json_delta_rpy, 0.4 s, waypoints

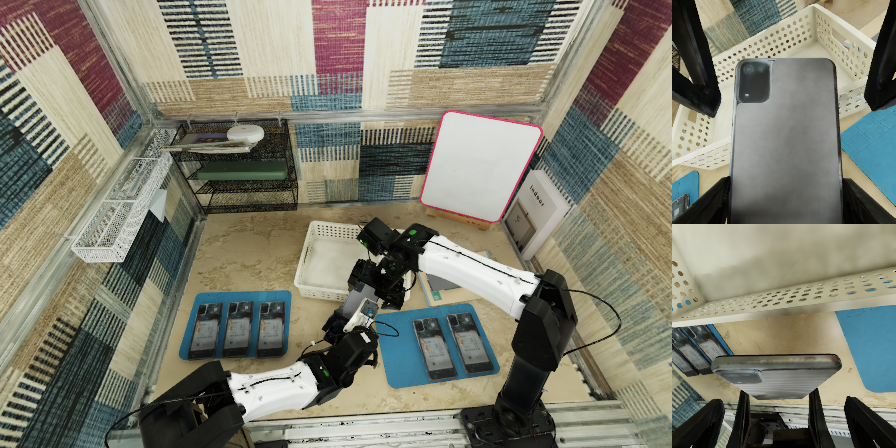R 289 -28 162, 5 33 -94, -48 -82 -31, 91. L 255 15 121, 82 -30 -48, -50 -80 -35, 76. Camera -72 88 879, 65 -7 -76, -14 -99 -2

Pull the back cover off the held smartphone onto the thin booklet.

{"right": {"position": {"x": 2.9, "y": 5.8, "z": -2.2}, "rotation": {"roll": 0.8, "pitch": -1.1, "yaw": 0.0}, "grip": 1.00}, "left": {"position": {"x": 0.5, "y": -2.2, "z": 6.1}, "rotation": {"roll": -0.9, "pitch": -1.0, "yaw": 0.1}, "grip": 0.65}}
